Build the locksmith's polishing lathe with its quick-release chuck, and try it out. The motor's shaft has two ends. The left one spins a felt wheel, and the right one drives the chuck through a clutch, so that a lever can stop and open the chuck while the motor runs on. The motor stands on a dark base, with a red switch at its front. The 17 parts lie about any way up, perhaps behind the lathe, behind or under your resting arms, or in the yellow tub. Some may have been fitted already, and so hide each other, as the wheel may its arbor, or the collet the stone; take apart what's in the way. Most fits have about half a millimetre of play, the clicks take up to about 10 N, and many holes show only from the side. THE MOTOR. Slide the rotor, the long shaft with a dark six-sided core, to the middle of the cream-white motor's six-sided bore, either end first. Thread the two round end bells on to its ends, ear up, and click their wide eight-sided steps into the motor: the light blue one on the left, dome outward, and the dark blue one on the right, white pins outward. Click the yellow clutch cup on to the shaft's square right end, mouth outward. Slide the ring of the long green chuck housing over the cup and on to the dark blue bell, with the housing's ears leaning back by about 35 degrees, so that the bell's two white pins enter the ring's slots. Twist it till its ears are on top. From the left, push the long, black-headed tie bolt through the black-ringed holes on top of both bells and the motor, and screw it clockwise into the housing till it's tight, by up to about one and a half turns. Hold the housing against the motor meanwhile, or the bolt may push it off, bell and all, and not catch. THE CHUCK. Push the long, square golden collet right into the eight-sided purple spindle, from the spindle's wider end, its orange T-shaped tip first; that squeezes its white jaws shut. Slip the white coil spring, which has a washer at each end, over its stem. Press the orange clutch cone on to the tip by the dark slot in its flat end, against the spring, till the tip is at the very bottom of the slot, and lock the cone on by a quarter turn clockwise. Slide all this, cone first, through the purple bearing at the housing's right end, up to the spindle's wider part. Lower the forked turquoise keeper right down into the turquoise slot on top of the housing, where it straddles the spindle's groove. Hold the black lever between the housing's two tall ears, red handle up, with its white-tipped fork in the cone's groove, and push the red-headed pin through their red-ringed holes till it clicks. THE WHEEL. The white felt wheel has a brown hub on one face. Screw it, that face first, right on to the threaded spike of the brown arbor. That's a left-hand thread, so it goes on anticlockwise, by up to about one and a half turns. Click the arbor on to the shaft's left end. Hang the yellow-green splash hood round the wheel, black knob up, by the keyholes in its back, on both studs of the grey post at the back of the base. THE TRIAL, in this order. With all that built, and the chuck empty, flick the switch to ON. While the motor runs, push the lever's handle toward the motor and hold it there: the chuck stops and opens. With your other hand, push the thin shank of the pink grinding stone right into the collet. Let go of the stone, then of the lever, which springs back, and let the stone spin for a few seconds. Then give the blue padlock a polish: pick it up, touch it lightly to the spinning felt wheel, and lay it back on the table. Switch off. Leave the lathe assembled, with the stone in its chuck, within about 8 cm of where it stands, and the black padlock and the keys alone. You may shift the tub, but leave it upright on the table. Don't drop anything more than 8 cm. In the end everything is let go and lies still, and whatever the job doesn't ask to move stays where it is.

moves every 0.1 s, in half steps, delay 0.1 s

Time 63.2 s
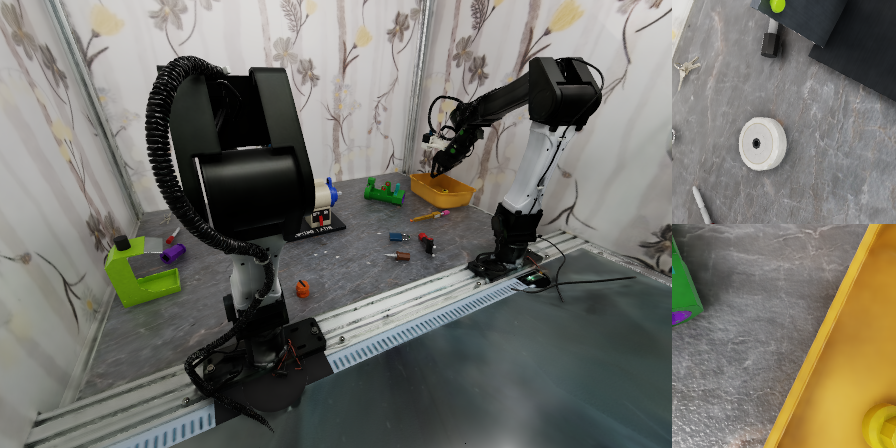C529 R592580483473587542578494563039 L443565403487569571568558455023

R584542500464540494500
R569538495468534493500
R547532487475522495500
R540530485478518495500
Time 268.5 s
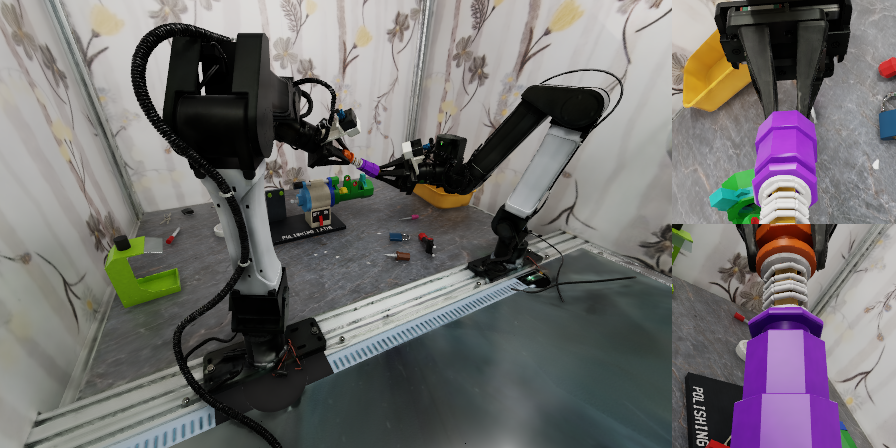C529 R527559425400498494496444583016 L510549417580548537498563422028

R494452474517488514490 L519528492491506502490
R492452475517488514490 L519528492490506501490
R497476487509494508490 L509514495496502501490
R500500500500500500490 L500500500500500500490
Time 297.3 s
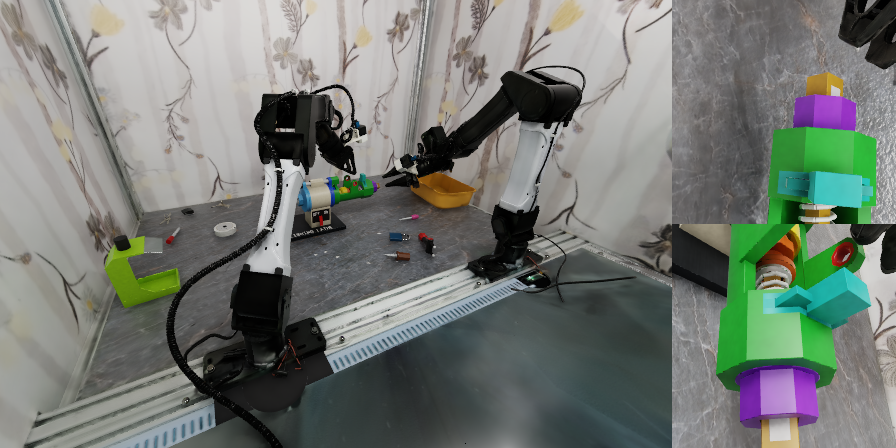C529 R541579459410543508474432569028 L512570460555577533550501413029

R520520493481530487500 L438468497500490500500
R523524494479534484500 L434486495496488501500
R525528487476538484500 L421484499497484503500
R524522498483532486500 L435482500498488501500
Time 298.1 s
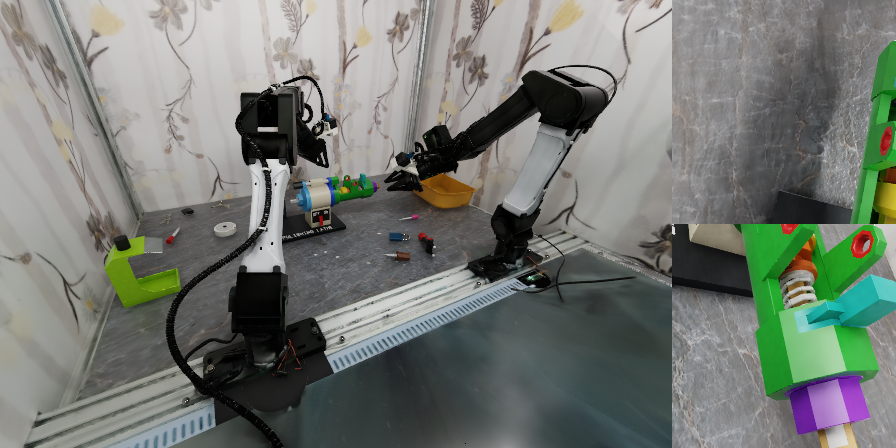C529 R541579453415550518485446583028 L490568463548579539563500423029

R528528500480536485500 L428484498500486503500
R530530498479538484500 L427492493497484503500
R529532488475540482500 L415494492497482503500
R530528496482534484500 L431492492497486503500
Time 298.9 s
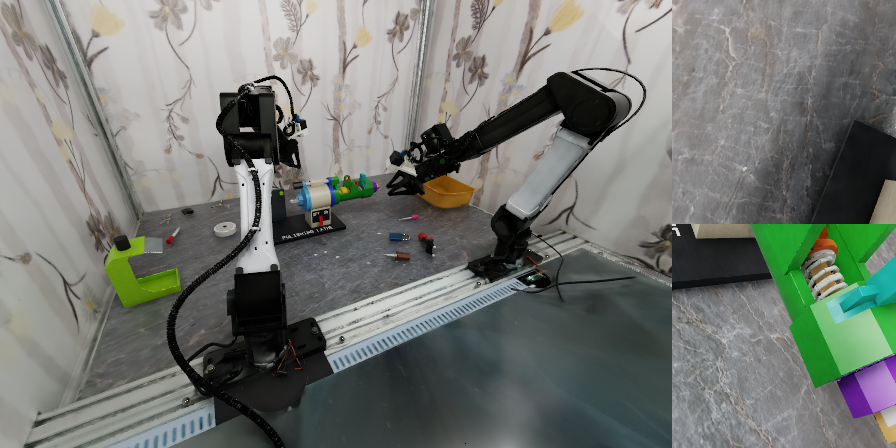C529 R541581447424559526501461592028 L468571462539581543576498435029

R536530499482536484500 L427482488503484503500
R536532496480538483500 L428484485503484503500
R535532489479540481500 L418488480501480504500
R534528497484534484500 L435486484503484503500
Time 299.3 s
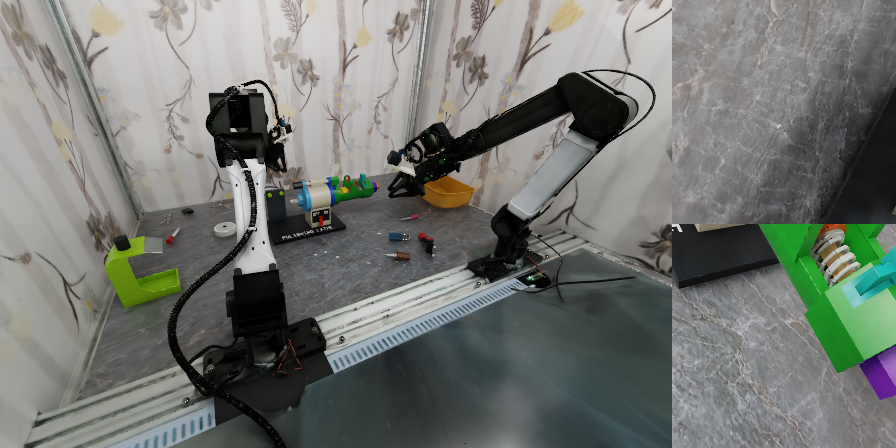C529 R542582444429564528510469595028 L456573461535582545581497442029

R536526499484538484500 L432484481503484503500
R537526498483538483500 L431482480504482505500
R535524492482540481500 L420486473503480503500
R534520500487534485500 L435482479504484505500
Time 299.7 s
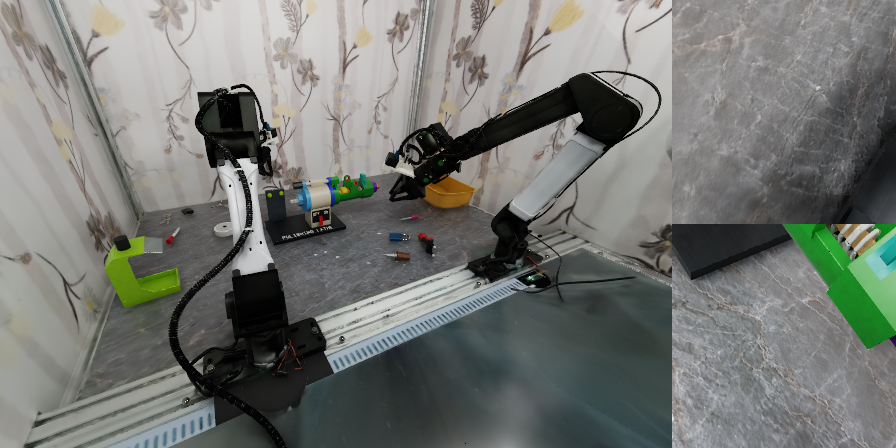C529 R542584441434569529518477596028 L447575459531583546586496449029

R534516503487536485500 L431484477504484505500
R531510503487538485500 L431488474504482505500
R529508497486540483500 L423492468503480503500
R526500507493534488500 L438486476504484505500
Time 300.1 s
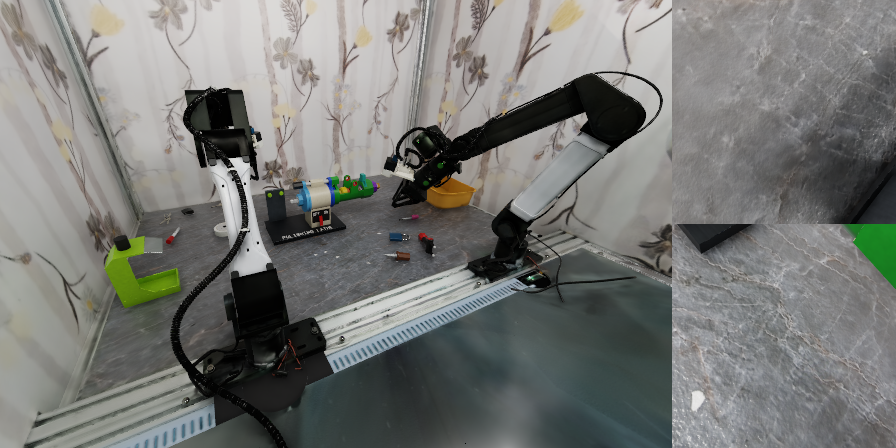C529 R544587437442576529528486595028 L435577454526584547591496458029

R527498511493536488500 L434486474504484505500
R529500507491538486500 L436490470502484506500
R526500499488540486500 L427496462501480504500
R525500508493534488500 L442490471503484503500
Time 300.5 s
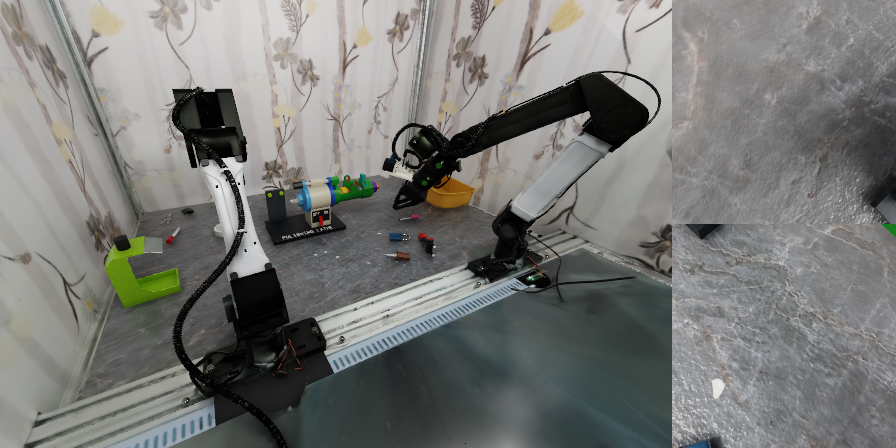C529 R544587434448580529539492592028 L424580450521585548594496466029

R529504507491534486500 L438492466504482505500
R529506504490536485500 L436492464502482506500
R527506498487538482500 L430498457501480504500
R525506505492532484500 L442490468502484506500
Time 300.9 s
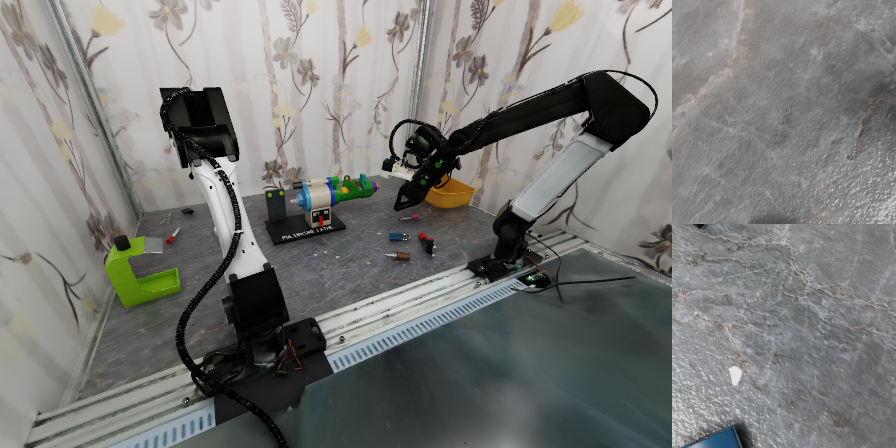C529 R545588431453584528549498587028 L415583445516586548597496475029

R528508505492534484500 L440496462502484506500
R531510503490534482500 L443498459502484506500
R528508500489536483500 L439500455501482504500
R527506504493530485500 L448492463502484506500
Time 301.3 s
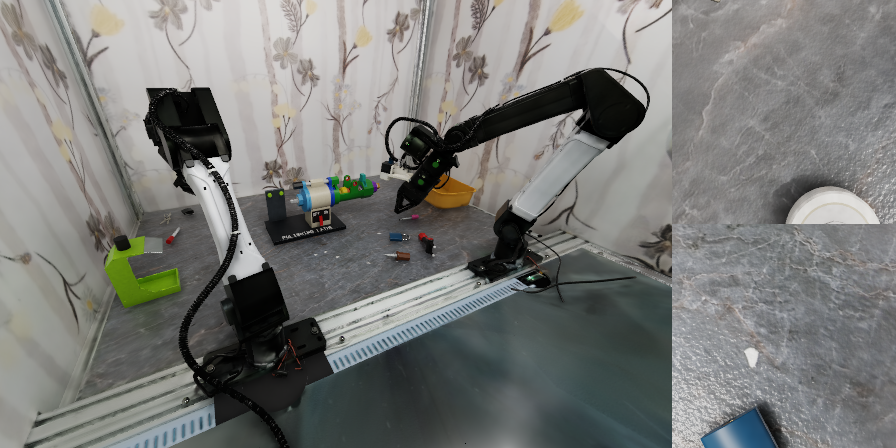C529 R546589428459588525558504581028 L406587438512587548599495484029

R528506505494528484500 L451492466502486506500
R528504508497526484500 L463490471504488505500
R526504509497524484500 L467490473504490505500
R525504511498522486500 L470488473504490505500
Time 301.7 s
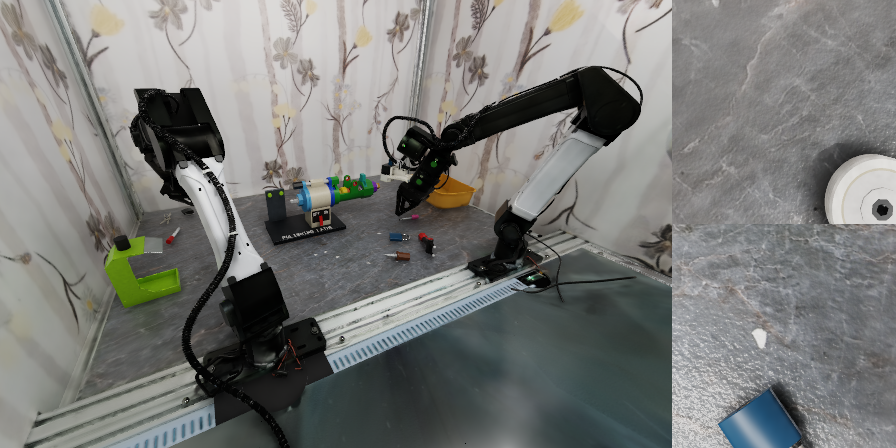C529 R546589426464590523565507576028 L400590433509588548599495490029

R526504512501520486500 L471484477504492505500
R524502514503518487500 L477482482504492505500
R523500515504516486500 L482482484502494506500
R521500516504514486500 L483484483501494504500
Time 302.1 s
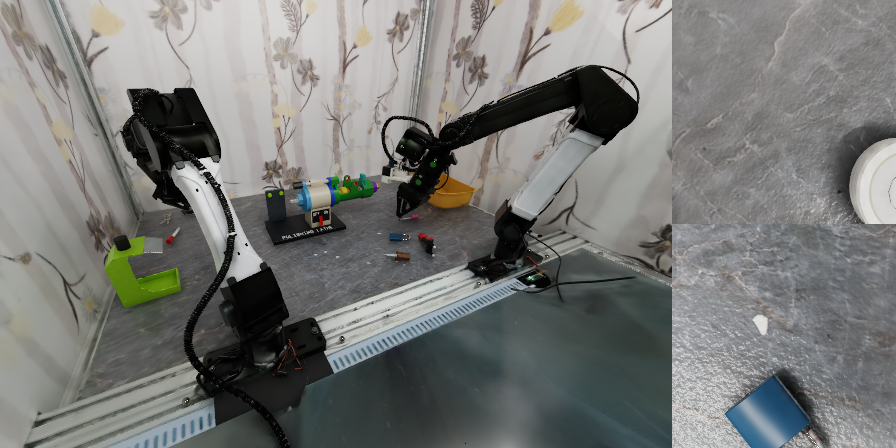C529 R547590425467592521569509571028 L396591431507588548600496494029

R521500516505514488500 L483484483501494504500
R521502516505514488500 L480486483503494503500
R523502518505512488500 L484484484503494503500
R521502519507510489500 L490482488
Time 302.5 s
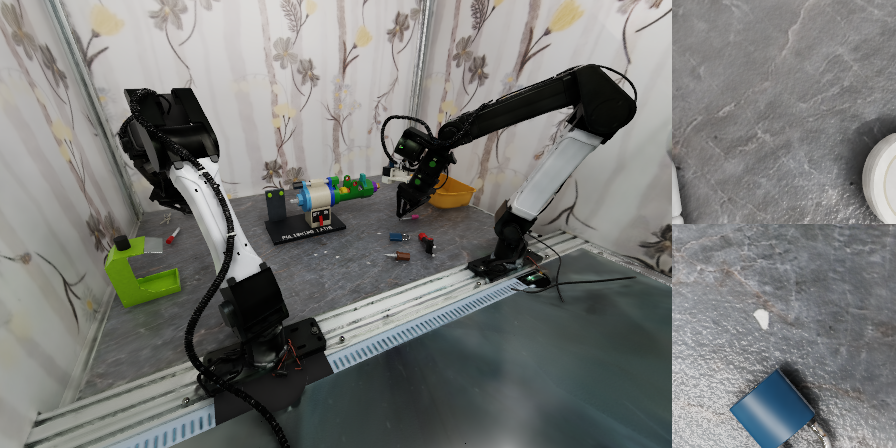C529 R547590424468593520572509569028 L394592429505588548600496496029

R521500522508508488500 L494480492
R521500522508506488500 L495480494
R521500522508506488500 L495480494
R518500519508506491500 L495480494
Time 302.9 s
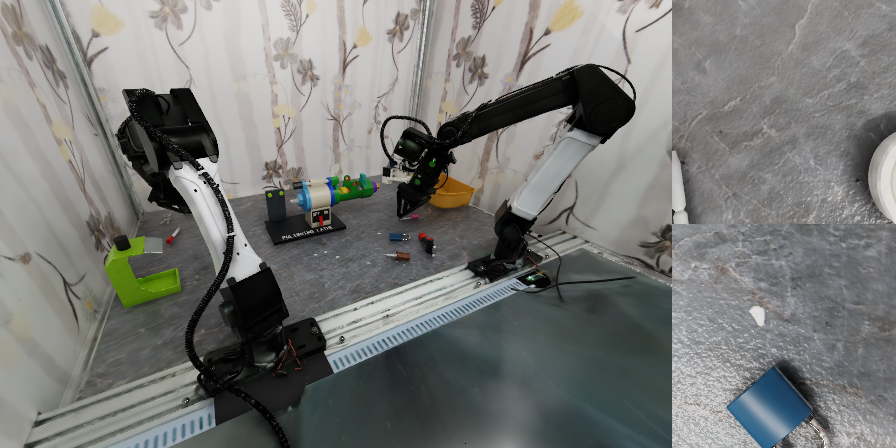C529 R548590424470593521573508568028 L394592429505588548600496497029

R514500514506504492500 L496480495
R509500511505504496500 L496486495
R504500507 L499494498
R501500504
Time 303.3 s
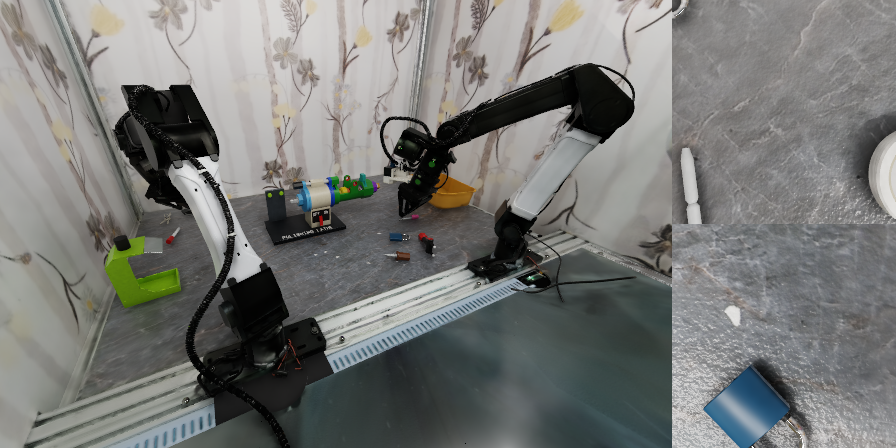C529 R550590426474593525574503567028 L393589429503587549600498497028

L502506499
L502506499
L502506499
hold
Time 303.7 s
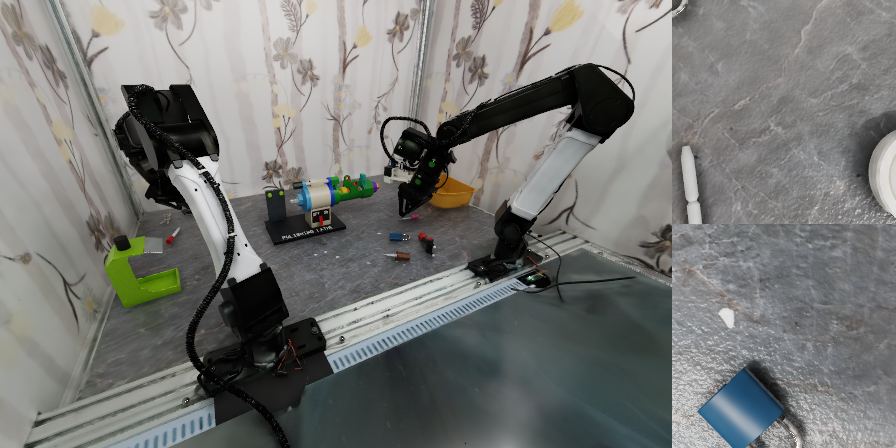C529 R550590426474593525574503567028 L393589428503587549600498497028

hold
R501502492493508498500 L482516481497494500500
R502504483486516496500 L464530460497488500500
R504504473482522494500 L447540443497482500500
R505504475485518494500 L454526458498486501500
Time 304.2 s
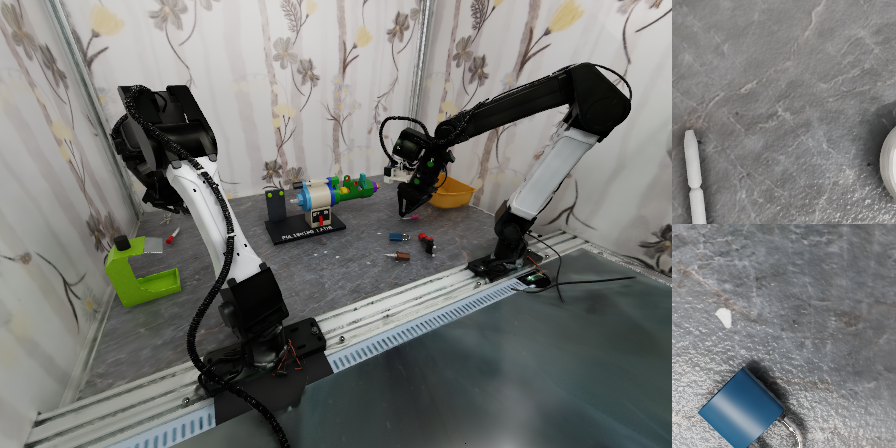C529 R550590426477594524579504562028 L390594423503588547600496503028

R507506468482518494500 L455522465500486503500
R507508465479522494500 L459528469501488504500
R506508461476524494500 L458546459500486503500
R505506465482518494500 L467538467498488501500
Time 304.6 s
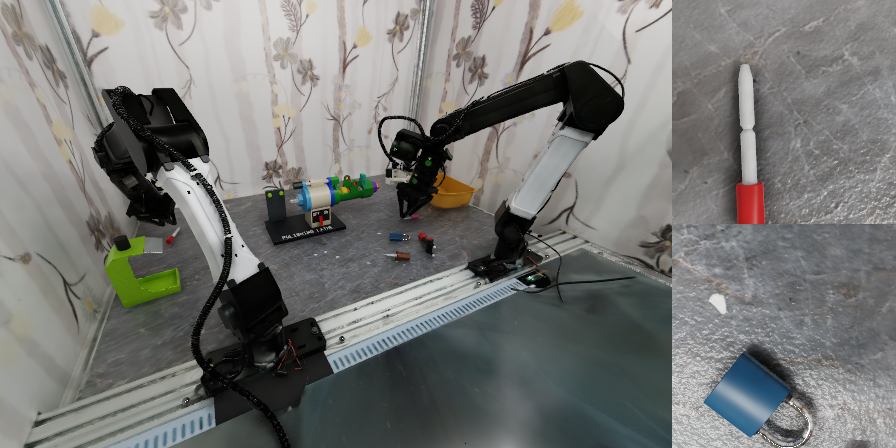C529 R551591424481596519585506552028 L384599416499589546599496510028

R508508460478524492500 L475518482500492503500
R510510453474530491500 L487506503
R512512446467538488500 L498506507
R513512440463542487500 L501506507
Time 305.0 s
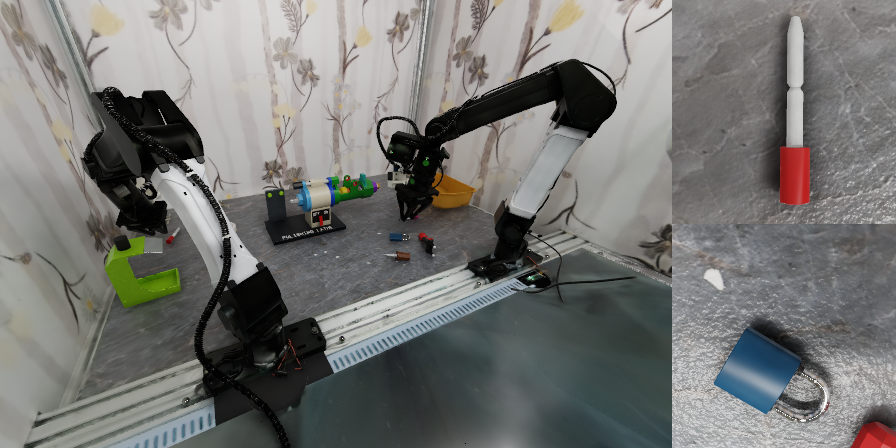C529 R551592419486598512591508540028 L380600412495589546599497515028

R516510438463544487500 L502508506
R516510435462544485500 L502508506
R519510435462544485500 L502508506
R519510435462544482500 L503506503
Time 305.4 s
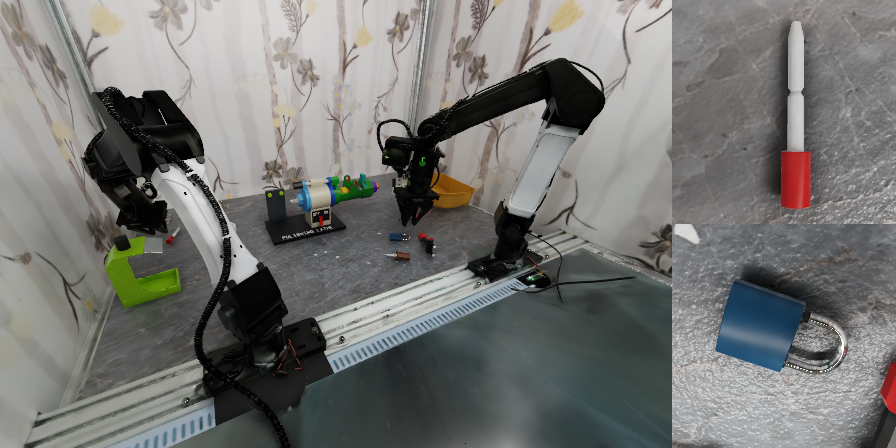C529 R551593414491600501598509520028 L380600413495589546599498515028

R524536441467536486500 L501508502
R527560449471530487500 L500508500
R532570457478522490500 L500506500
R536554468482514491500 L500506500
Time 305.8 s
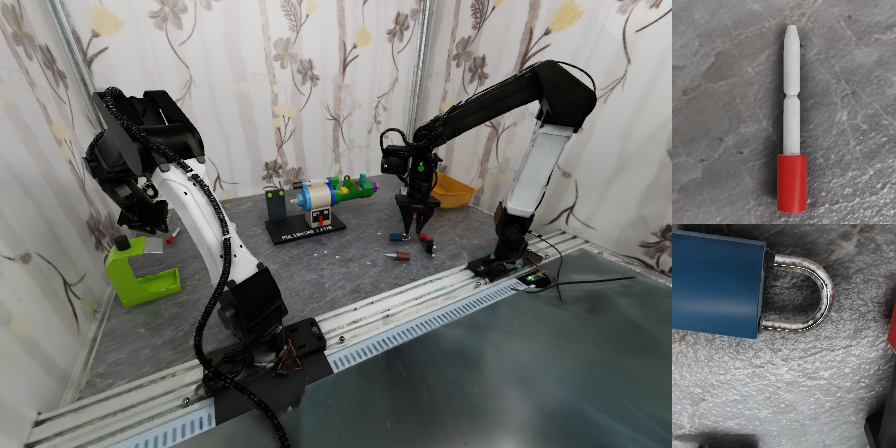C529 R554598409495599489600505502028 L380600413495589546599498514028

R532526479489508496500 L500506500
R536512483493502498500 L500506500
R544506484493502498500
R548504483495500497500
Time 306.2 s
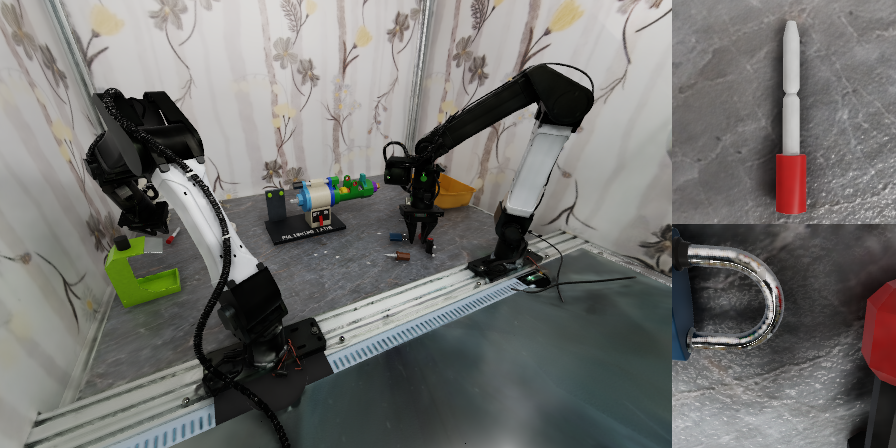C529 R557603407496599486600503497028 L380601413496589546599497514028

R550504482495498497500
R546486480493496495500
R541468481492496494500
R541458499492490494500
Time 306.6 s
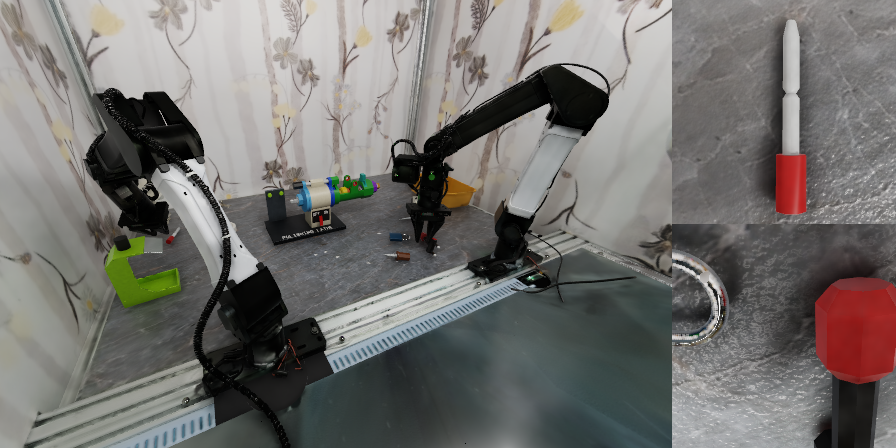C529 R561601407494599487600505496028 L380601413496589546599497514028

R541456515494484492500
R542462522494480492500
R539476506492480491500
R537482500492480491500
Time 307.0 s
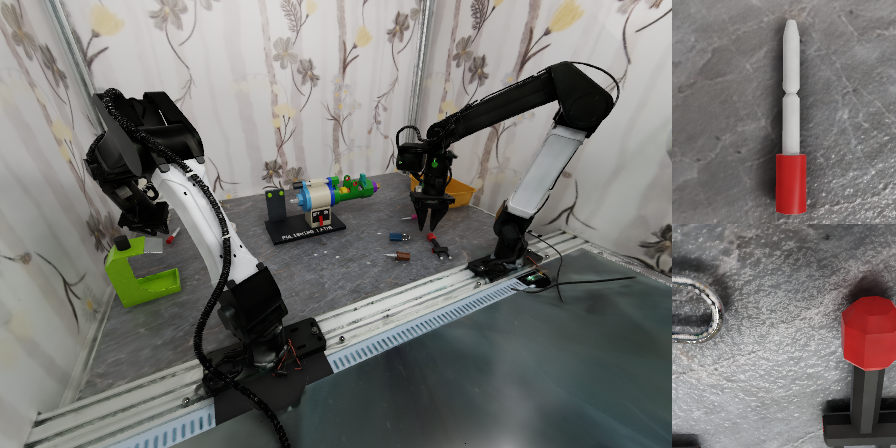C529 R564595413494599487600506499028 L380601413496589546599497514028

R536486499492482491500
R532484504494484492500
R528486503494484492500
R527490498494486492500
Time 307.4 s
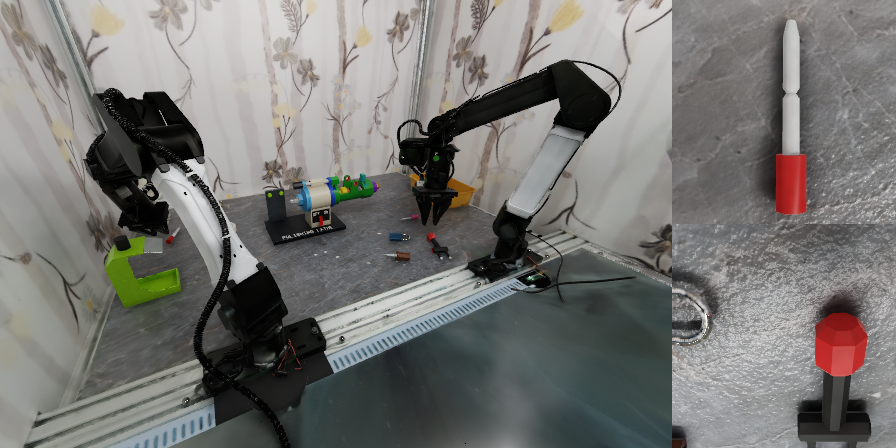C529 R566592415495599486600505504028 L380601413496589546599497514028

R526492497492486491500
R526492497492488491500
R524490498494488492500
R523494494494490492500
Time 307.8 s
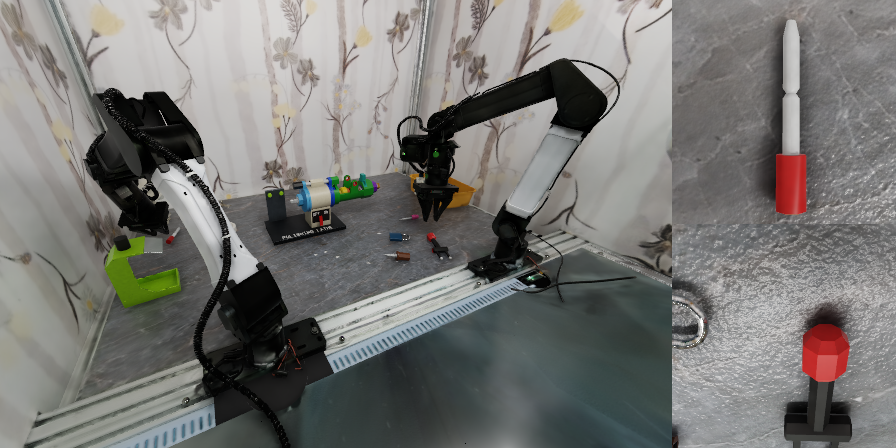C529 R567591418497599486600505509028 L380601413496589546599497514028

R521496488494492492500
R518500485494494492500
R517500486494496492500
R517500486494496492500
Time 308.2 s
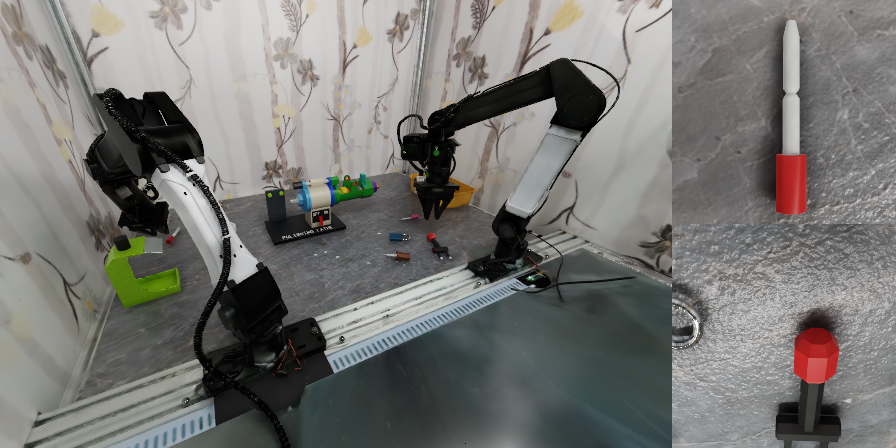C529 R568590418497599486599504510028 L380601413496589546599497514028

R516500484492496494500
R513500487493496495500
R508500491495498497500
R505500493
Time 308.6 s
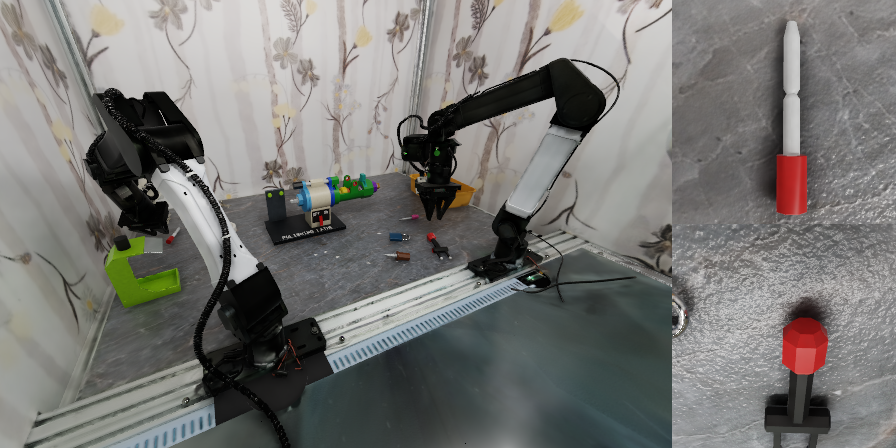C529 R569590417500599484599502512028 L380601413496589546599497514028

R503500497
hold
hold
hold
